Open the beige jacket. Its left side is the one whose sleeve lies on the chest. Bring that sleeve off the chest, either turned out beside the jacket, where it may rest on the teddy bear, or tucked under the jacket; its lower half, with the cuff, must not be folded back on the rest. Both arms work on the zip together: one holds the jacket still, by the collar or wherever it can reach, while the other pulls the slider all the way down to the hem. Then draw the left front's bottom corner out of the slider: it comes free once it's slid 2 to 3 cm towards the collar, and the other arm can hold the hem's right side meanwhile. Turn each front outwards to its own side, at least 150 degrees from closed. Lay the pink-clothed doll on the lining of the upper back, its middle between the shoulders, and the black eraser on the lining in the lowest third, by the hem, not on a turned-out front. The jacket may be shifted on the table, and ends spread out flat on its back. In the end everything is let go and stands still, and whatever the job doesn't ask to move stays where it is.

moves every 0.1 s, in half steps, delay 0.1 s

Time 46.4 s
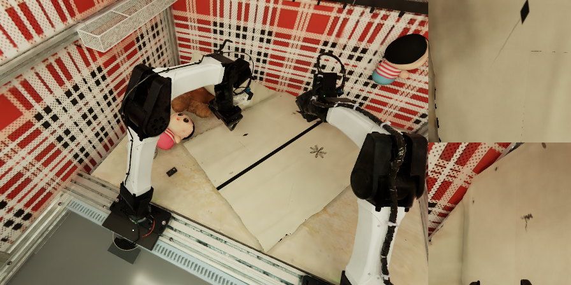C553 R590646404512567574548561437029 L512648386508599509559502419069

R572548460476506475500 L530528548494504501500
R581554456474508474500 L541530565495504498500
R566550460476506480500 L529530546495504498500
R569552459475506478500 L518548527492502501500
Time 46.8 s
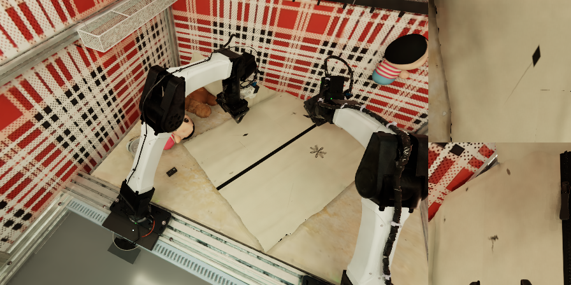C553 R600649401521570569550553432029 L519649397511599511558503419069

R566556460475506478500 L515556513490502502500
R567562458473506477500 L522562521492502501500
R563560459473506479500 L521562519494502501500
R547556467476506484500 L520560515494502501500
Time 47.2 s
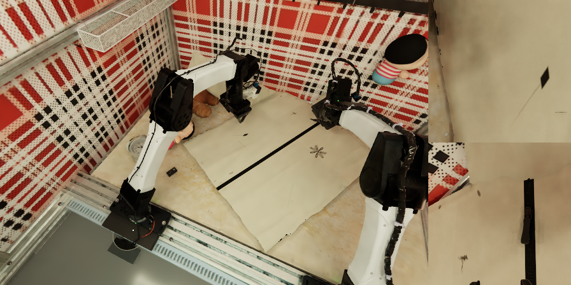C553 R607651399528570565553546428029 L520654399510599509558502419069

R527554471478502490500 L517552510
R511554476480502494500 L517548510
R507554477481500497500 L516546506
R506554478481502497500 L515544504
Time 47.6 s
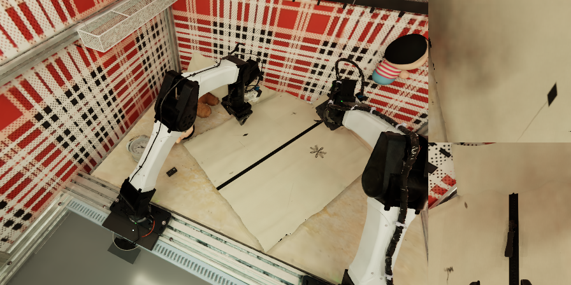C553 R611651397532570564554542427029 L522659401509599509558502419069

R506554478481502497500 L514544503
R505550481484502498500 L514544503
R504544485487500499500 L513544501
R502528490492500501500 L511544500
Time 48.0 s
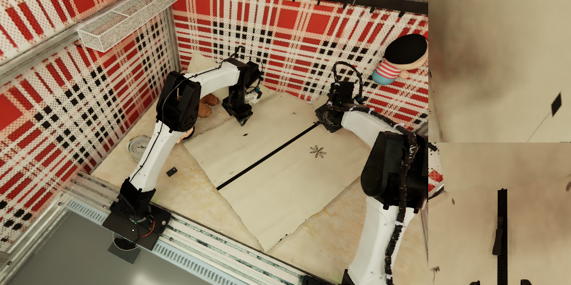C553 R612657395533574559554536424029 L523662401509599509558502419069

R501508497 L508538499
R503496501 L505534498
R503492503 L505532496
R502494504 L505532496
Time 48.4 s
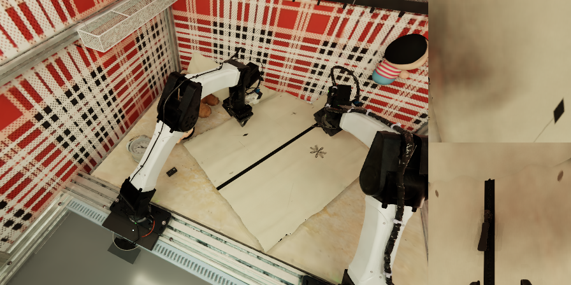C553 R612658394533575557554535423029 L523662402509599509558502419069

R500494504 L505532496
R499494503 L504530494
R497494503 L503518497
R497494503 L501506497
